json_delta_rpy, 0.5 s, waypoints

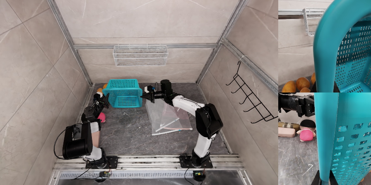R 381 38 241, 10 97 -22, 97 -5 23, 10. L 389 292 252, 91 -38 18, -37 -93 -8, 14. Camera -128 60 879, 65 0 -76, -1 -100 -1

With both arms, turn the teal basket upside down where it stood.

{"right": {"position": {"x": -3.3, "y": 0.5, "z": 2.6}, "rotation": {"roll": -0.2, "pitch": 0.8, "yaw": 0.3}, "grip": 0.00}, "left": {"position": {"x": -24.7, "y": 12.1, "z": -0.6}, "rotation": {"roll": -1.0, "pitch": -0.8, "yaw": -1.0}, "grip": 0.50}}
